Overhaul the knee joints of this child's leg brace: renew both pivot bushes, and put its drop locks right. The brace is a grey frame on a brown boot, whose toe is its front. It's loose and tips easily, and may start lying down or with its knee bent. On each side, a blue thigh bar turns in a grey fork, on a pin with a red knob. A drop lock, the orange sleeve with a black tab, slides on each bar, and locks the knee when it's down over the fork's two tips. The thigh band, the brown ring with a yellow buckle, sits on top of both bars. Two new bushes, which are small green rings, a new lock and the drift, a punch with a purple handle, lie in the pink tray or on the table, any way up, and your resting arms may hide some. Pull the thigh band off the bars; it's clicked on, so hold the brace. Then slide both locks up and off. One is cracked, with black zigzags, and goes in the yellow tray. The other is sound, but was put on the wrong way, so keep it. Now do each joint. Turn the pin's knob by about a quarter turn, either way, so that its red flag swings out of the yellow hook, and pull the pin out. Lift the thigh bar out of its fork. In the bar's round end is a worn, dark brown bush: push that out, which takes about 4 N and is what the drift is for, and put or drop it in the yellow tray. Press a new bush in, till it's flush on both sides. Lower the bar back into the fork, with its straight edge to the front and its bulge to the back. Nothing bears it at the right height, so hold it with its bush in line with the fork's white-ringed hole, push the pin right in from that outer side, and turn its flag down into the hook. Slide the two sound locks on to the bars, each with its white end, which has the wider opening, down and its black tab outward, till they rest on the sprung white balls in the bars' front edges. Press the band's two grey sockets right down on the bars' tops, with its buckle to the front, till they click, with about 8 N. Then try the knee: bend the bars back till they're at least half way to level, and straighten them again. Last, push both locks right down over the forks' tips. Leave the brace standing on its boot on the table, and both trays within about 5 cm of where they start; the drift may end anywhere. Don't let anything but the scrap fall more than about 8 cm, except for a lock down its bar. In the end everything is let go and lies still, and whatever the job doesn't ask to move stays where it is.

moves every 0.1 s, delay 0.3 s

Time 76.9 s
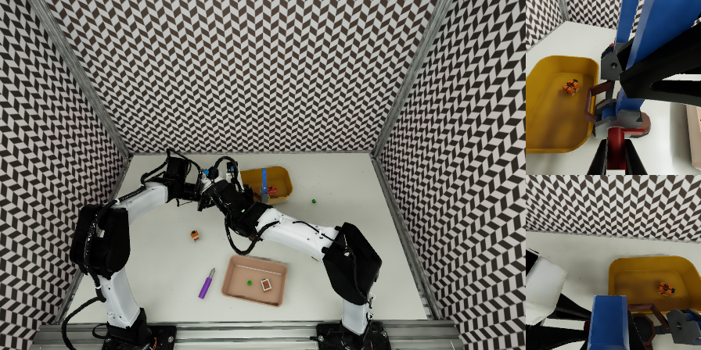C550 R475669380489547588599502512012 L467685375590542508514488402014

R512503501 L479500498493499499490
R514503501 L478500498493498500490
R515503502 L481500498493498500490
R514503501 L487499499494499500490
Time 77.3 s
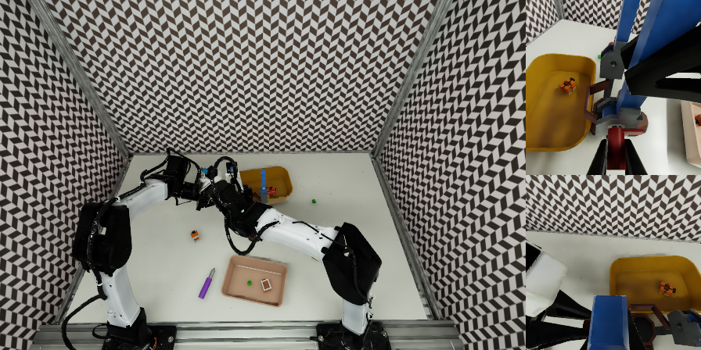C550 R475669380488547588599502512012 L467685375591542504512485402014

R513501501 L491500500494499500490
R511498501 L496497501495499500490
R510497500 L499492502497499499490
R507497500 L499488504499499498490
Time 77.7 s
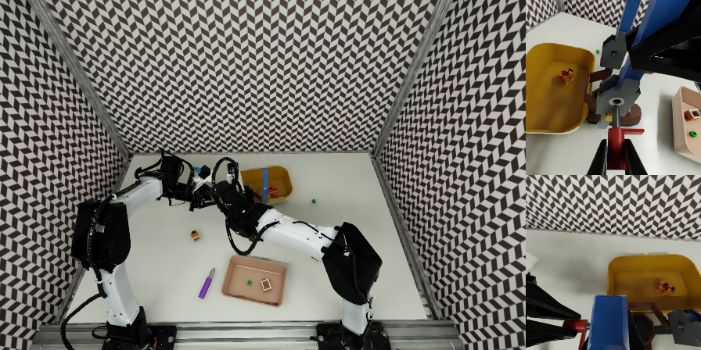C550 R476670380489547587599501512012 L461686374591542501513475404014

R504496499 L499489505499499498490
R499497497 L499490505499499498490
R495497496 L499489505498499497490
R493497496 L499489504497499497490
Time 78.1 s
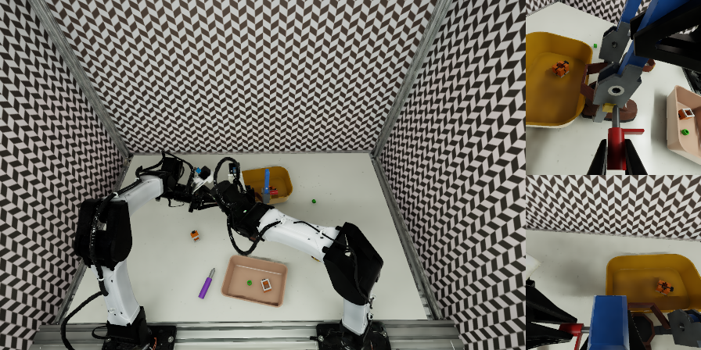C550 R477670380489547587599502512012 L460687373591542498513469406014

R494497497 L499488504498499497490
R494497498 L499488504500499497490
R494497498 L499487504501499497490
R494497498 L500487505502499496490
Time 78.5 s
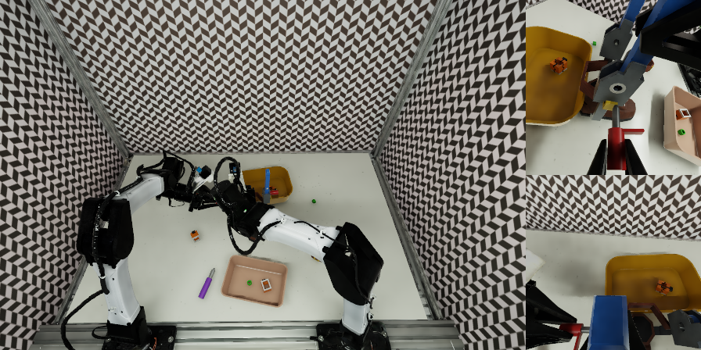C550 R477670380489547587599501512012 L460688373590543497513466407014

R494496498 L499487505503499496490
R494497498 L500488505503499497490
R494496499 L500490504502500497490
R496497500 L501491503502500498490
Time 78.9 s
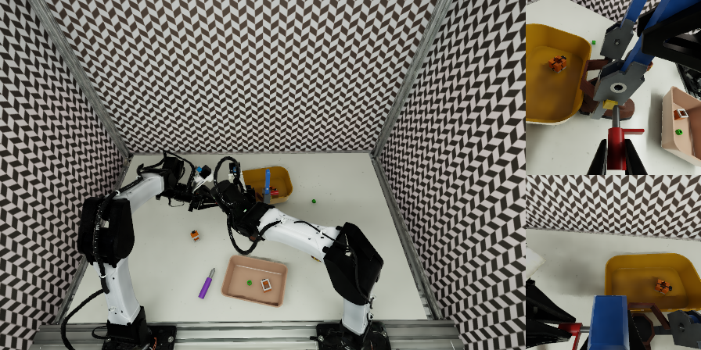C550 R477671380489548587599501512012 L460687373590542496513463408014

R498499501 L501493501
L500498499
hold
hold
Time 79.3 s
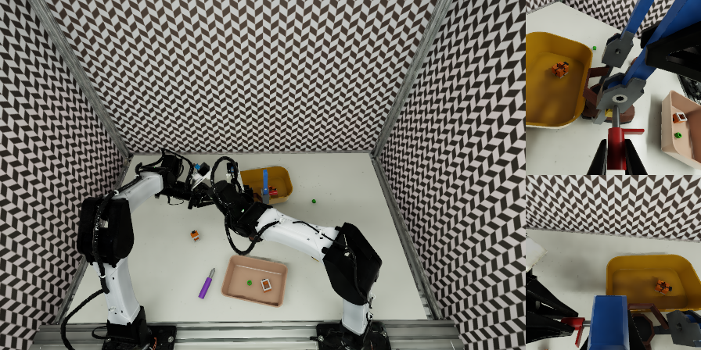C550 R476669380490548587599500511012 L460685375592540497513464408014

hold
hold
hold
hold
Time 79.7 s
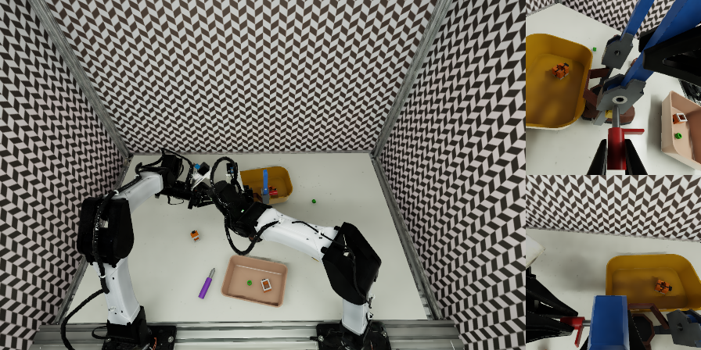C550 R476670380490548587599499511012 L460685375592540497513464407014

hold
hold
L500498500
L500498500
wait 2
